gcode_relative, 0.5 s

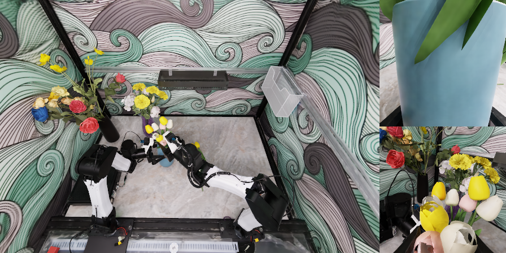R 309 59 284, 69 72 -2, 72 -69 11, 54. L 357 88 127, 21 -98 -2, -98 -21 2, 87. Camera -128 -65 886, 66 1 -75, 1 -100 0

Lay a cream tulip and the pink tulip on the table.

T1 G91 G1 X0.4 Y-0.5 Z2.2 A-0.2 B0.1 C0.0 S46.3
T2 G91 G1 X0.0 Y0.0 Z0.0 A0.0 B0.0 C0.0 S70.1
